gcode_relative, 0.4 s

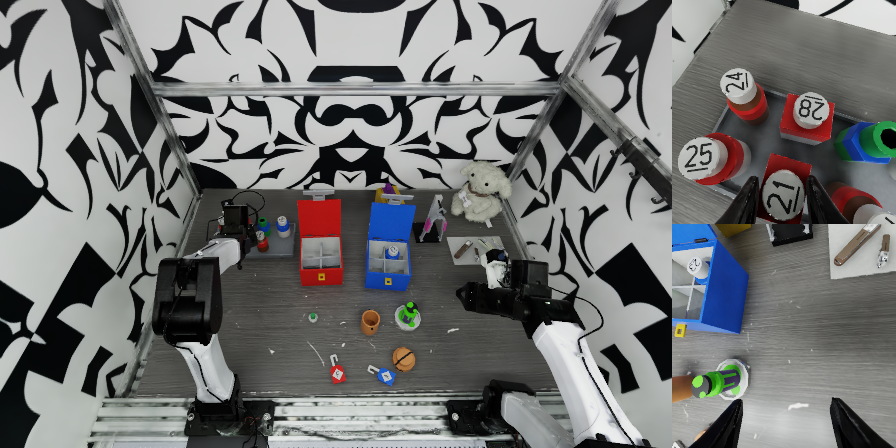R 251 -284 141, 56 23 -79, 3 -97 -26, 62. L 482 360 76, 66 25 -71, 36 -93 0, 33. Camera -128 72 892, 63 -1 -78, -1 -100 1

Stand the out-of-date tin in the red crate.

T1 G91 G1 X0.0 Y0.0 Z0.0 A0.0 B0.0 C0.0 S62.0
T2 G91 G1 X0.6 Y-0.1 Z0.5 A-0.1 B-0.2 C-0.1 S17.0
